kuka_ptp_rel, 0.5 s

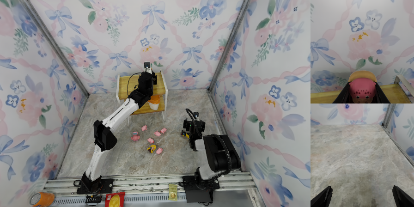R joints 3 90 20 46 16 3, 375 -334 74, 88 -23 -41, -22 -97 7, 92. L joints -40 133 136 -4 -39 0, 566 -30 378, 100 -2 -2, -2 -100 -2, 37. Camera -100 -71 892, 62 1 -78, -3 -100 -3

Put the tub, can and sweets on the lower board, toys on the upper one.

L: PTP_REL {A1 0.00, A2 0.03, A3 -0.42, A4 -0.72, A5 0.02, A6 0.32}
L: GRIP(32.2)
